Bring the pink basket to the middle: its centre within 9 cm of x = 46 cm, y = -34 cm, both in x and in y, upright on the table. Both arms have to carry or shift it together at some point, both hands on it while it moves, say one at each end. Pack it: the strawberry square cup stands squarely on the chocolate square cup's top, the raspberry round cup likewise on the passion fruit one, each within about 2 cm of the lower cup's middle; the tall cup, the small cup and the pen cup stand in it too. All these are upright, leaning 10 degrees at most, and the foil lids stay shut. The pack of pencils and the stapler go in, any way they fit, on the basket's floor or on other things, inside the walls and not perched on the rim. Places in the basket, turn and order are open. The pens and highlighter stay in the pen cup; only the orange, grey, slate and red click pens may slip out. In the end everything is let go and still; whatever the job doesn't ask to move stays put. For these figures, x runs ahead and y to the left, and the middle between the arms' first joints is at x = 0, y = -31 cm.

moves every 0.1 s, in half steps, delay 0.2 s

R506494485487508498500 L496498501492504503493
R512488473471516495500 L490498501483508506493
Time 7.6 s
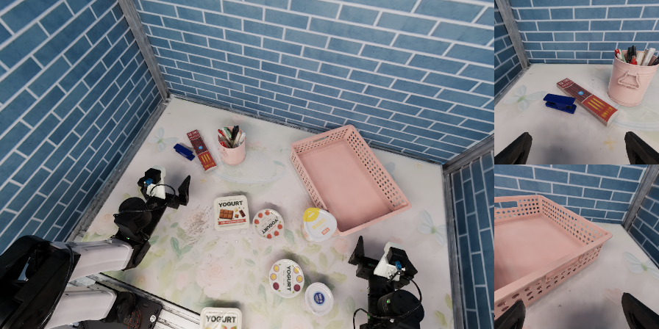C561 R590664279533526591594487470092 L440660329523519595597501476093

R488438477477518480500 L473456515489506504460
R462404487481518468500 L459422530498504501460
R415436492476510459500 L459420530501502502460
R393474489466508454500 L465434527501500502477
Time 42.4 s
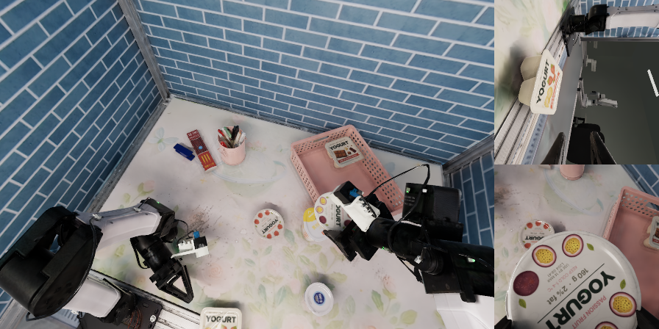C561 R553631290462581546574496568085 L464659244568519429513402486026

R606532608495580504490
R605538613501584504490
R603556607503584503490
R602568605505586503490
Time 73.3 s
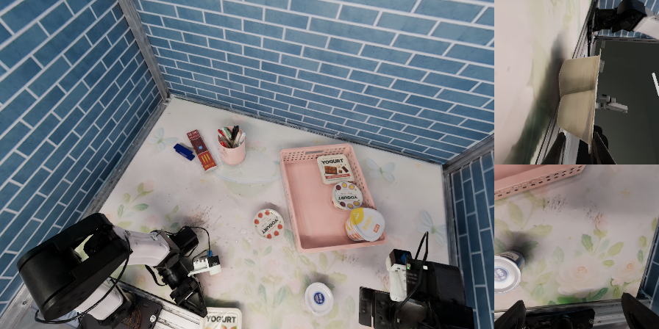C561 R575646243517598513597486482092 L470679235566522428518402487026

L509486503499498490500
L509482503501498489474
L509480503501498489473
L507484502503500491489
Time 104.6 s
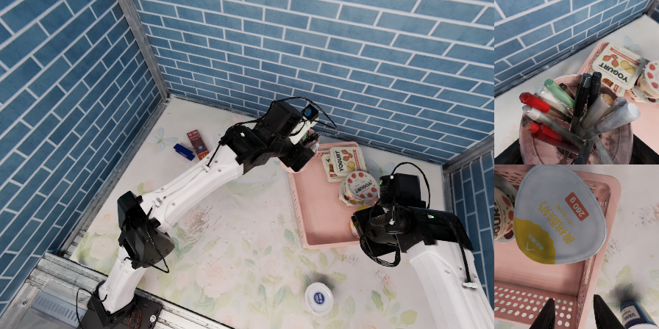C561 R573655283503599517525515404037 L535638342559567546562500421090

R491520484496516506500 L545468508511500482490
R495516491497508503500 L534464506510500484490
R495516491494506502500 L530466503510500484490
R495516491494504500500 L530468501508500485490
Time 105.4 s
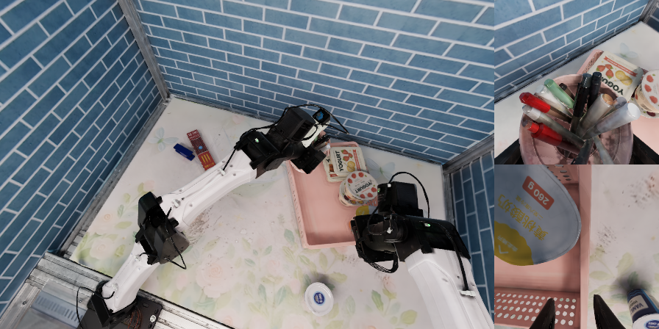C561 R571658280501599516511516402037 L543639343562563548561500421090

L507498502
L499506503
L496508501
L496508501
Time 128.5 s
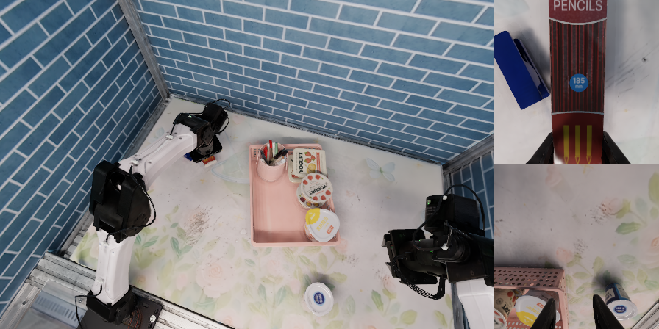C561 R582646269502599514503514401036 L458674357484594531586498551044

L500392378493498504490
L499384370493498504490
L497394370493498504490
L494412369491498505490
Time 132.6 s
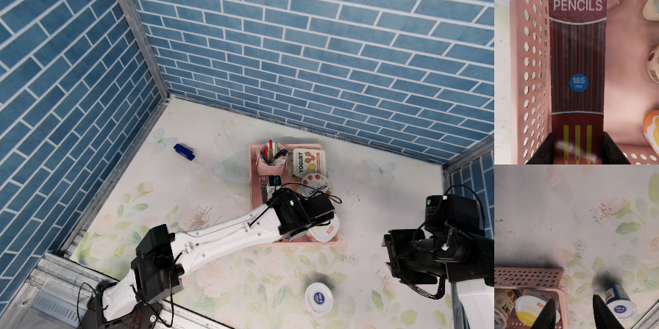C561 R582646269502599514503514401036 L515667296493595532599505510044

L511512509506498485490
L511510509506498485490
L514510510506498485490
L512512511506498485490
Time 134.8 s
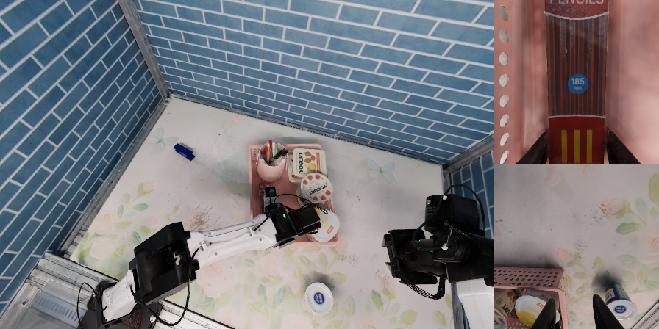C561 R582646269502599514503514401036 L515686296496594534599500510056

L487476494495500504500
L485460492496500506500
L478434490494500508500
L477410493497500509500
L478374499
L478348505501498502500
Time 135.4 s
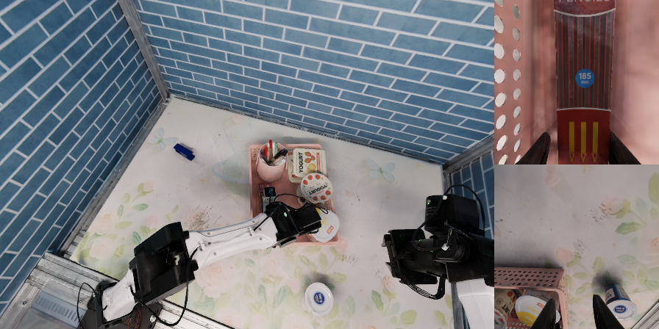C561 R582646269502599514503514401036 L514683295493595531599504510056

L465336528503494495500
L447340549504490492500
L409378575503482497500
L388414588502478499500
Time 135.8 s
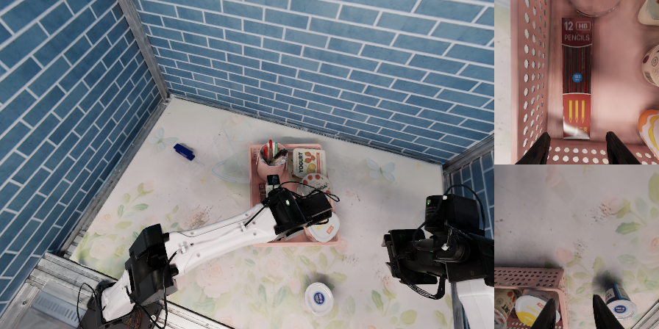C561 R582646269502599514503514401036 L514663298497595533599500511056

L370456590499476504500
L367480588498478507500
L371492587497478505500
L381490592499478503500
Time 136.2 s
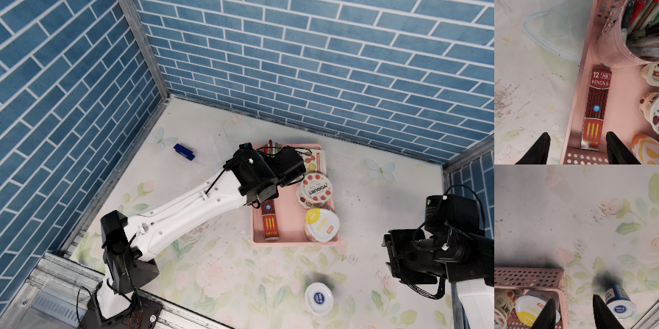C561 R582646269502599514503514401036 L497650313494594533597497525056

L384490595502478499500
L387492597504478499500
L389504596506478498500
L391514597506476498500
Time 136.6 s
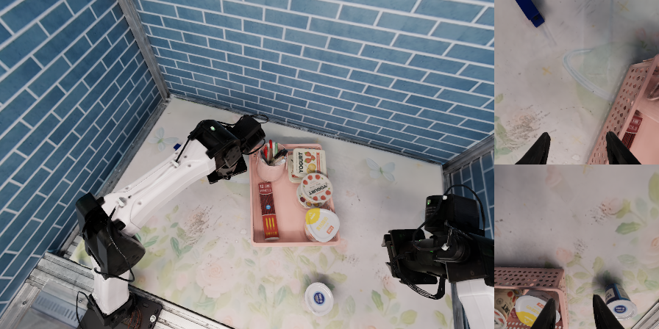C561 R582646269502599514503514401036 L476651329486595529591500541056

L392532595504476499500
L395548596502474499500
L401568590498476501500
L412574584496478501500
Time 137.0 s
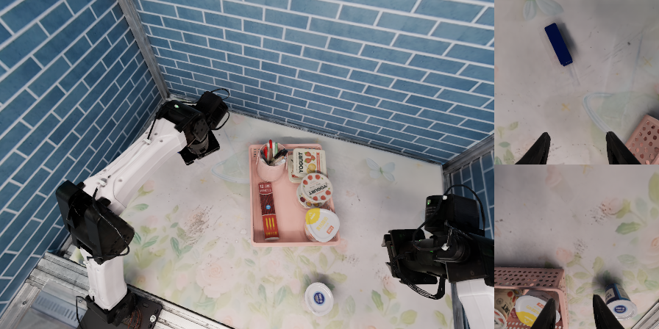C561 R582646269502599514503514401036 L456653344483594529583498555056

L432558567498482501500
L449538557502486499500
L476518535504494499500
L492508521
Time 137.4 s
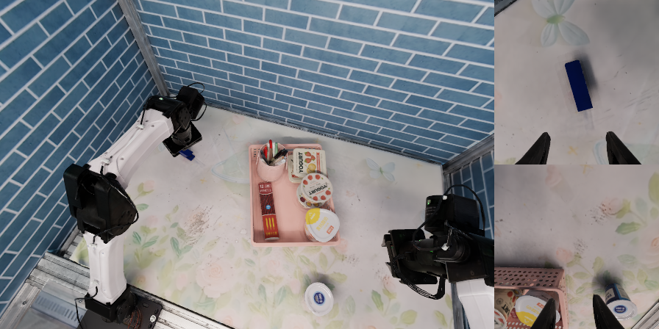C561 R582646269502599514503514401036 L441664356478595524575500566056

L500506513
L501506510
L501506508
L500506506
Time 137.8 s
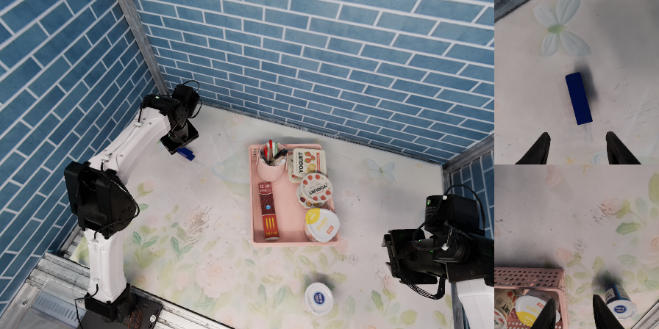C561 R582646269502599514503514401036 L439664358478594525574499568056

L500506506
L499506504
L499504503
hold
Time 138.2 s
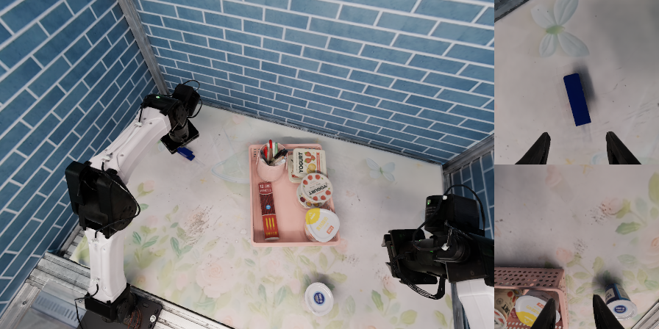C561 R582646269502599514503514401036 L439665359479594525574499567056

hold
hold
L498526513504500501500
L498552526508500499500
L494582521
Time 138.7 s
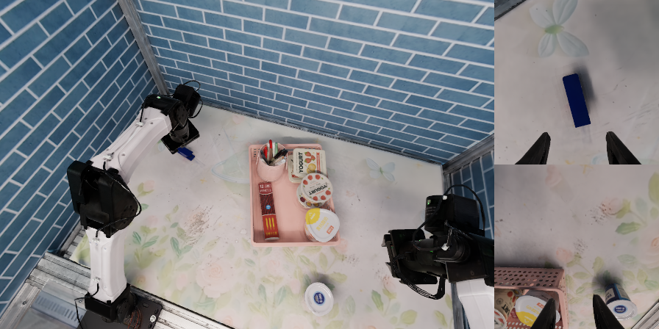C561 R582646269502599514503514401036 L439665360479594525574499567056

L489600512501498502500
L487594506496498501500
L487580504496498501500
L490548501
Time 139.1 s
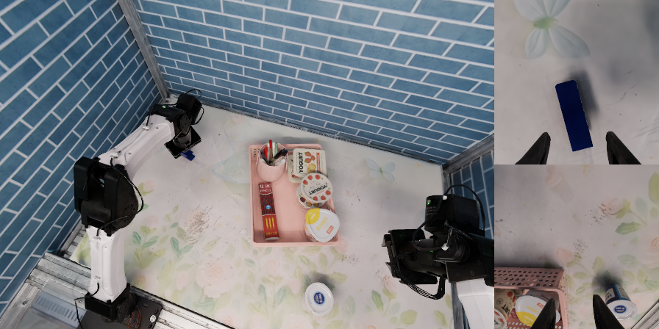C561 R582646269502599514503514401036 L439677361479594525574499567056

L493526498
L497510499
L499508498
L497508492
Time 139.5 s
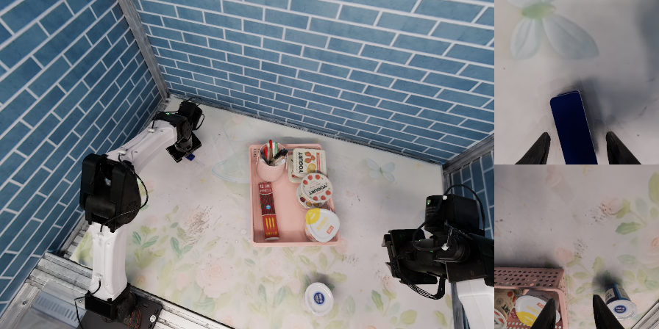C561 R582646269502599514503514401036 L437684362478594525573499568056

L497508492
L497506492498500501460
L499500496498500501460
L499498498501500502462
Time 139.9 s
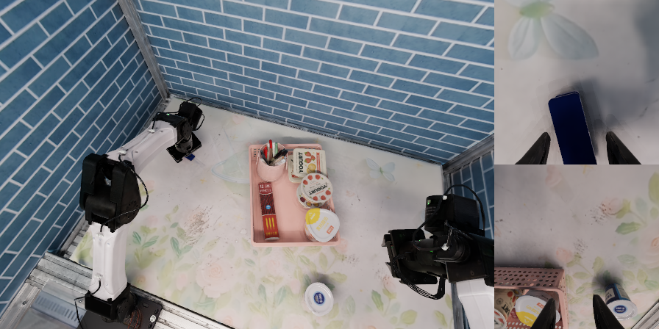C561 R582646269502599514503514401036 L437685362478595524573499568038

L499496498501500502476
L500496500501500502476
L499496498500500500476
L500496500
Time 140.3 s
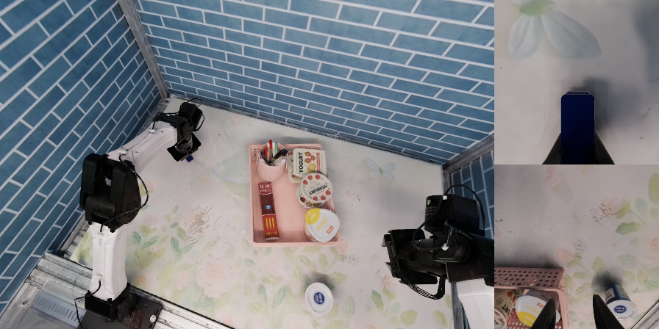C561 R582646269502599514503514401036 L437685361478594524574500568024

L500496500
L500496500
L500496500
hold
L500496500
L500496500
L500496500
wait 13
L505474490498502501490
L510452478496504501490
L532424456496512501490
L554400442498518501490
L582386429500524500490
L596386420498526501490
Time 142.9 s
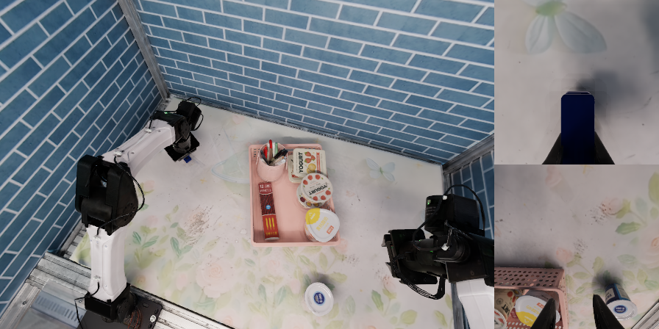C561 R582646269502599514503514401036 L438679358478595523575501567024

L599404412498526501490
L597414413498524501490
L605430410500522500490
L611438410502520499490
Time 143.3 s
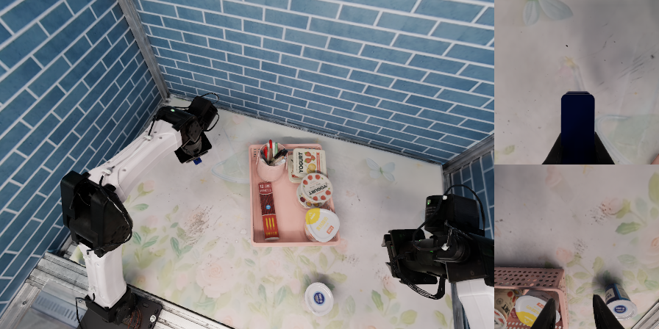C561 R582646269502599514503514401036 L455660344483595527585501552024

L616458405502520499490
L615472401502518499490
L612484400501518502490
L610488400503516501490
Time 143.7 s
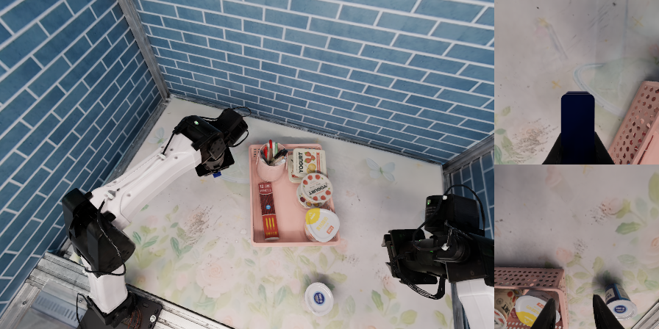C561 R582646269502599514503514401036 L473653330487595529592500539024

L618490406506516498490
L625498412506516498490
L634524420507518496490
L638554427506518494490
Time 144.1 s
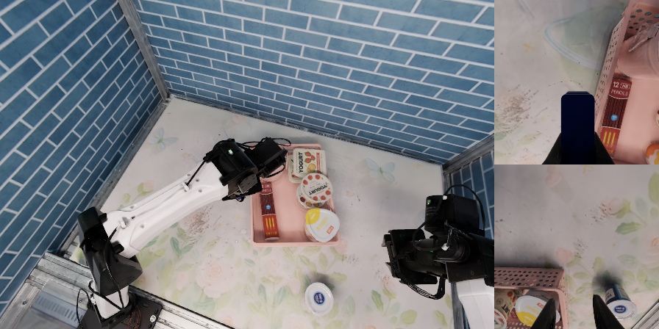C561 R582646269502599514503514401036 L493650312494595532597498525024

L608602437502514499490
L583626451501508502490
L541630472500502506490
L515624487499498511490
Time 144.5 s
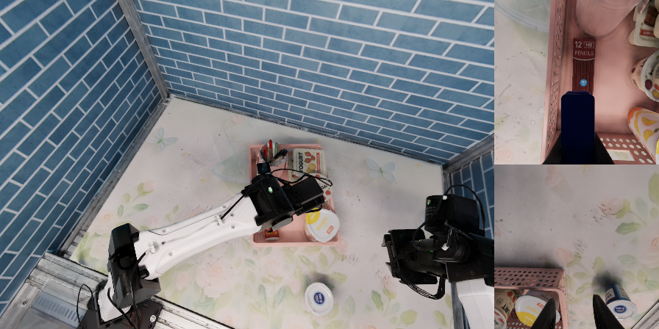C561 R582646269502599514503514401036 L512656298501594533599495512024

L508586499502496506490
L513550506
L513528508
L511524507
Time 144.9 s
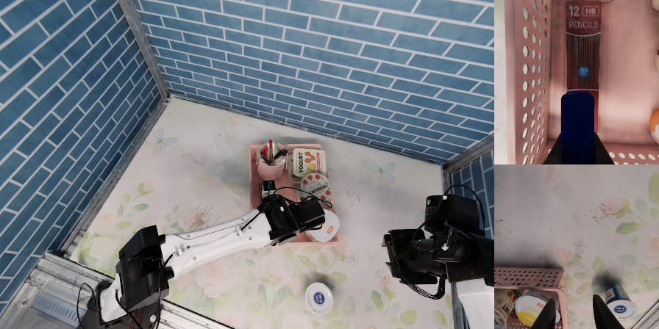C561 R582646269502599514503514401036 L513670294498595531599499510024

L506524504
L503524503502496506490
L501526504500498506490
L501520502
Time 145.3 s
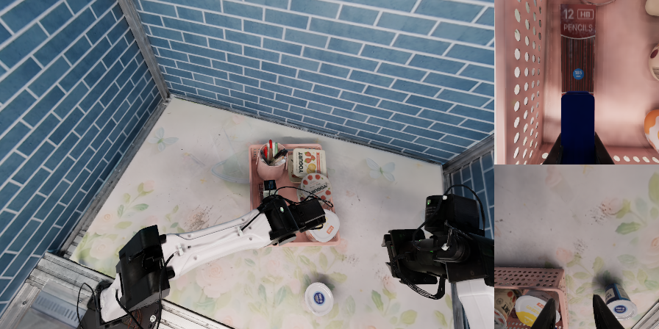C561 R582646269502599514503514401036 L514671295499594533599497511024

L504506501
L504492501
L504488501
L502492499
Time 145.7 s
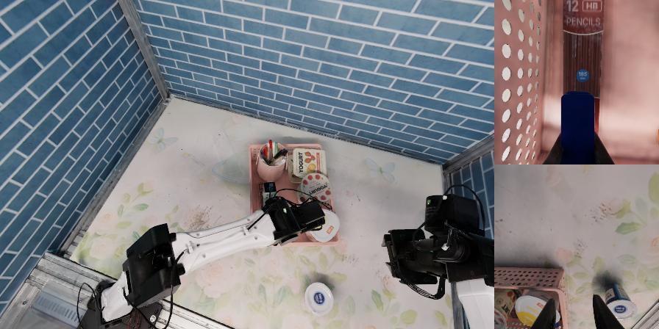C561 R582646269502599514503514401036 L514675295496595532599500512024

L499496498
L499496498
hold
hold
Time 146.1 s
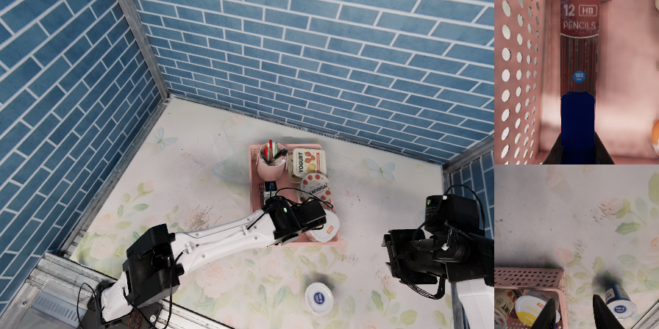C561 R582646269502599514503514401036 L515674296497594533599499512024

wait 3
L506510504501500497490
L510524511
L507536508
L499548504501500502490
L492548503
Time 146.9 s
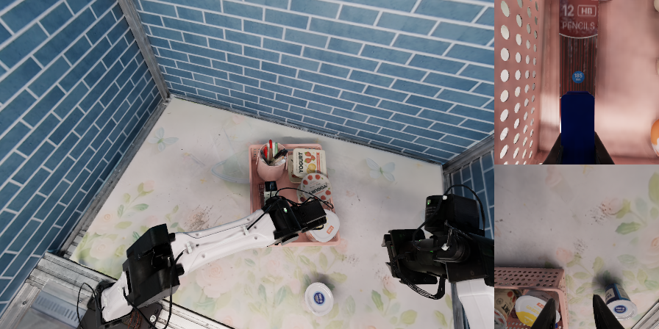C561 R582646269502599514503514401036 L515674296498594533599498512024

L495536504
L497528505
L497524505
L495524504
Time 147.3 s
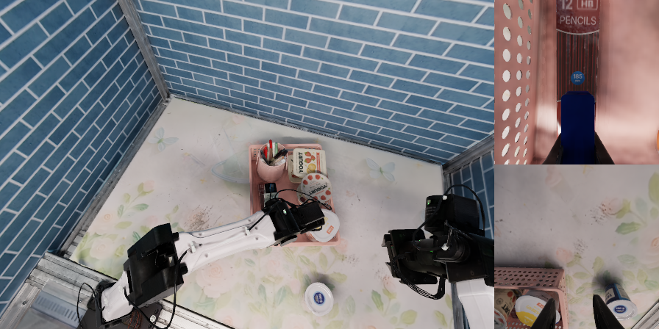C561 R582646269502599514503514401036 L515677296498594533599498512024

L495524504
L494522502499500503514
L494514502499500503513
L496506501498500501511
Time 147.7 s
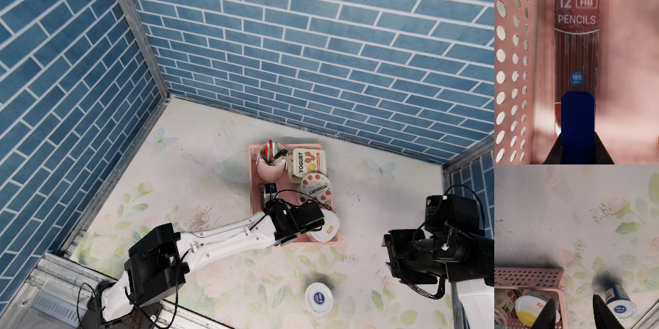C561 R582646269502599514503514401036 L515679296497594533599499512025

L501500502
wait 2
L495500497499500503500
L490500495497500505500
L488482496497500505500
L487466494497500505500
L491446497
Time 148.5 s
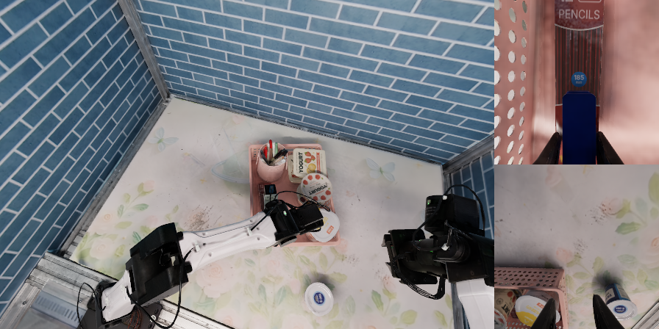C561 R582646269502599514503514401036 L515680296496594533599500512036

L493430498501502504500
L502412487505510503500
L512398473509516501500
L529394436515530499500
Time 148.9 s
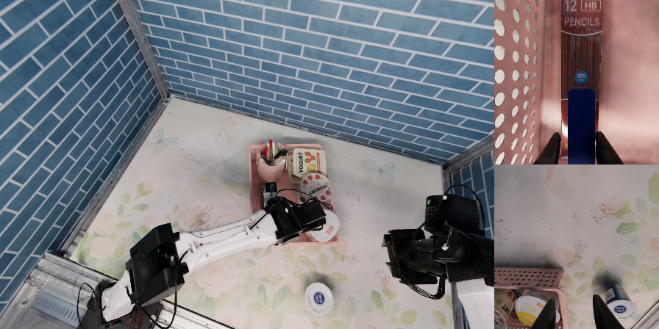C561 R582646269502599514503514401036 L514675296495594533599502511036

L549388399518542498500
L565398371521550493524
L574400366523550488524
L570424369525550485540
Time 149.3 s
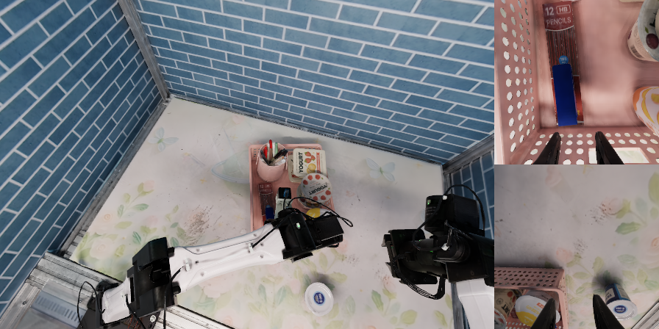C561 R582646269502599514503514401036 L521664286499592539600503496042

L571444371524548484530
L566468375520546485519
L565482377518544485500
L551494399515536489500
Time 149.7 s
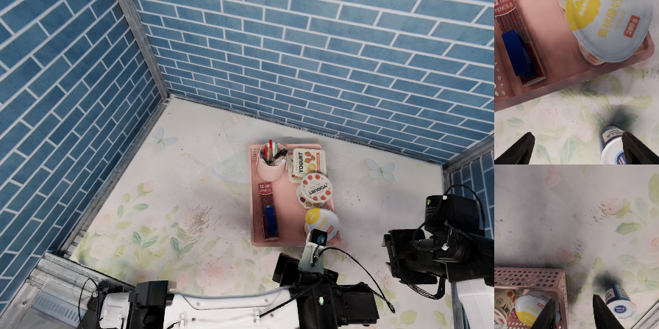C561 R582646269502599514503514401036 L533658262515588546594501467088

L541508419512528492500
L525510456509516495500
L513510483506508498500
L507502502
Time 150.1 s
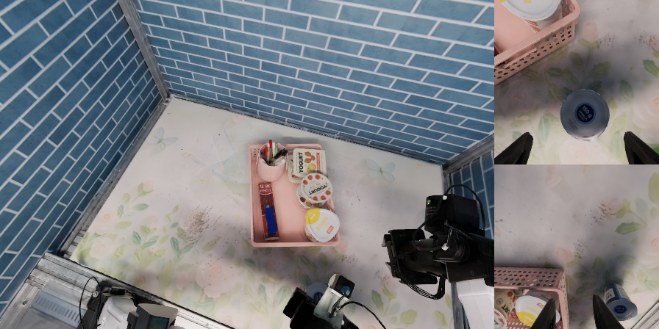C561 R582646269502599514503514401036 L540658243529584546586499448091

L504498507
L504498505
L504498505
L504498505
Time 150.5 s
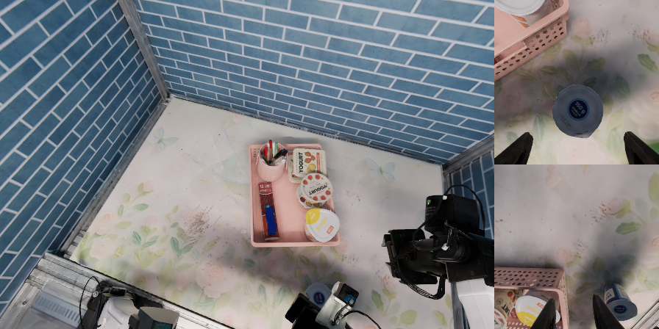C561 R582646269502599514503514401036 L541659242530583547584500446091

L501500504
hold
hold
hold
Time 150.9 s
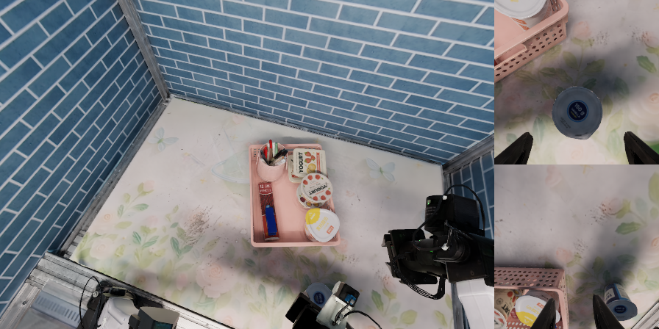C561 R582646269502599514503514401036 L542658242530583547584500446091

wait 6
L520500496500518494500
L537502492499538490500
L530516501499544490500
L524504509496544487500
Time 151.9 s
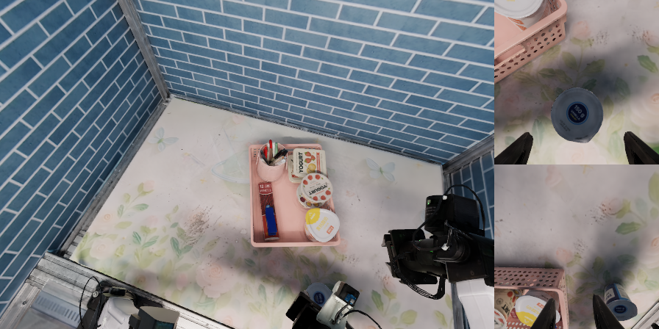C561 R582646269502599514503514401036 L542662243530583547582502443091

L527496510494534483500
L536496507493524479500
L537504503494516483500
L529512499494510487500
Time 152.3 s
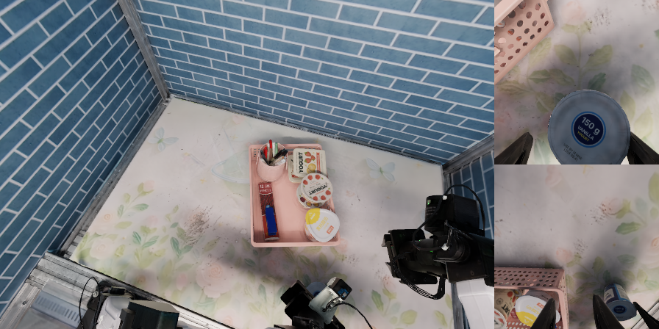C561 R582646269502599514503514401036 L541672247534584542572506431091

L526498496494508489500
L520494491495506491500
L515494489494504494500
L511496488494504496500
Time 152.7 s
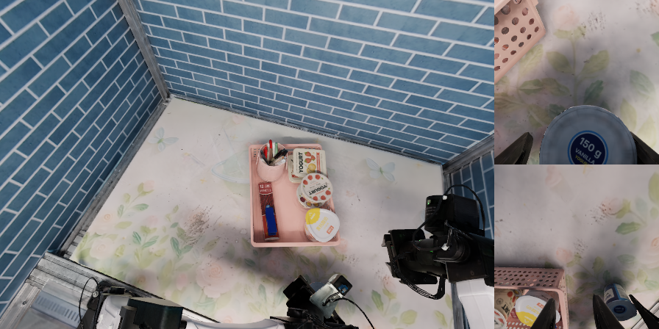C561 R582646269502599514503514401036 L544675248539583541569503428091

L509498489494504496500
L509498489494504496500
L508498491495504497500
L504496492
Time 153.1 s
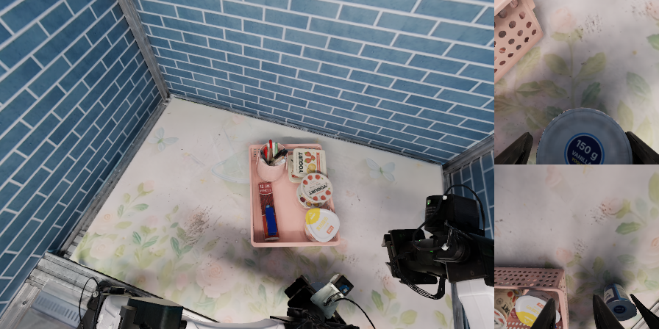C561 R582646269502599514503514401036 L545675248540582540569502427091

L503494497497500499460
L504492499499500498460
L504490499499500498460
L504490499499500498460
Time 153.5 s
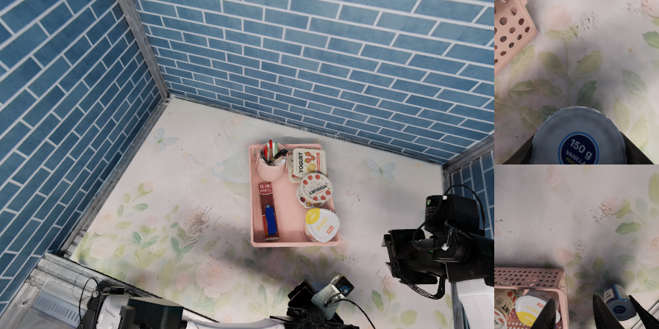C561 R582646269502599514503514401036 L545675247541583538568500426071

L502492499499500498460
L502490499499500498460
L502492499
L502492499
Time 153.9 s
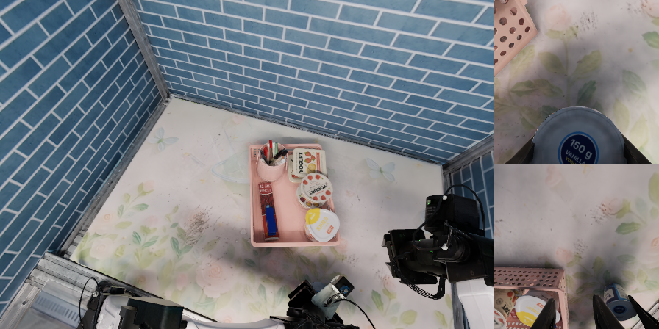C561 R582646269502599514503514401036 L545675247541583538568500426069

L502492499
L502492499
L502492499
L502492499
L502492499
L502492499
L502492499
L502492499
L503492501
L503492501
L503492501
L503494503
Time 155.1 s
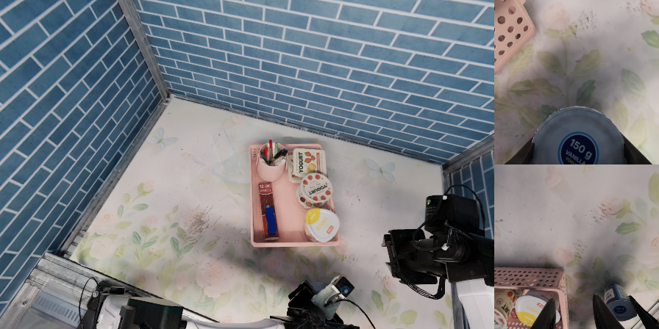C561 R582646269502599514503514401036 L545675247541583537567500426069

L503494503
L503494503
L503494503
L503494503
L503494503
L503494503
L501494504
L501496504
L496474501503508501490
L492454501503516503490
L475422515501526504490
L458400527499534504490
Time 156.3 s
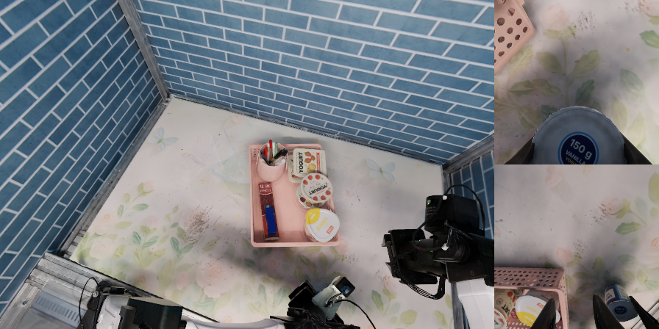C561 R582646269502599514503514401036 L545674247541583537566500425069

L444386540497542503490
L430392544498548507490
L431410546498556507490
L439424545498562507490
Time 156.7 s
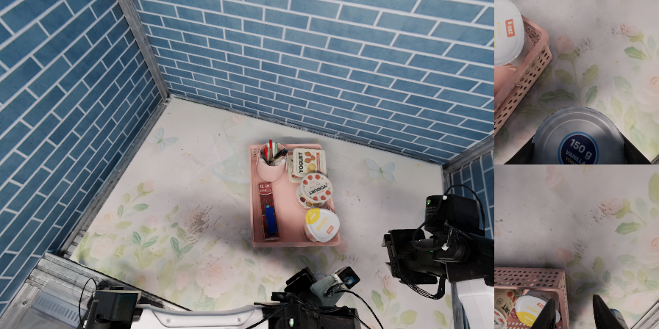C561 R582646269502599514503514401036 L541655254548581532556499417069

L440470566497564509490
L442504585496562512490
L462536601494560515490
L482550605494558513490
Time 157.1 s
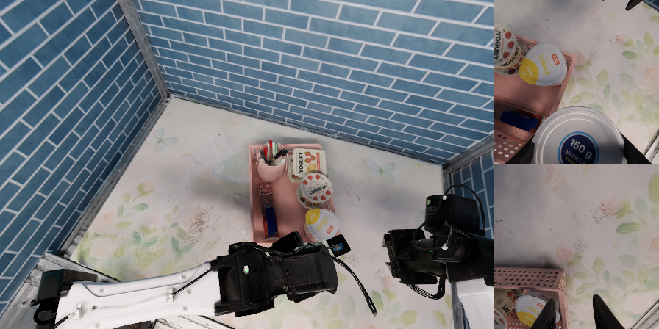C561 R582646269502599514503514401036 L531639269555580523537500407069

L512552599492556507490
L534556596491552503490
L540550577490544501490
L542538562491534499490
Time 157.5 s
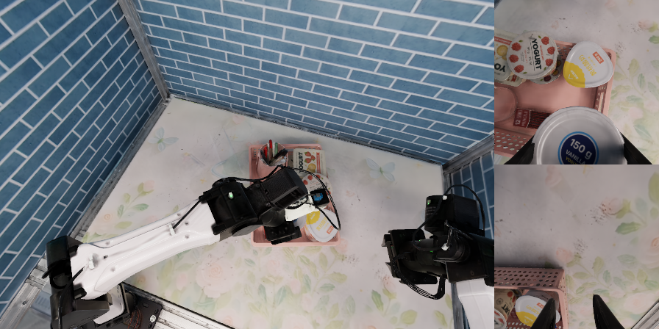C561 R582646269502599514503514401036 L527641296554583514519504402069

L530528520491526497490
L522524489489522497490
L514528472485518501490
L514526472485514501490
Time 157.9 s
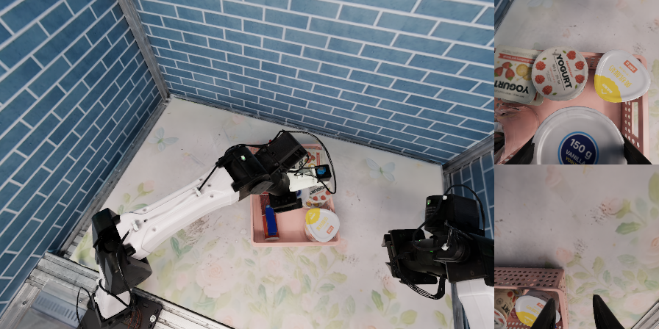C561 R582646269502599514503514401036 L530643308556582511511506401069

L515526476487510498490
L516532478487510500490
L515532480487508500490
L510528486490506501490
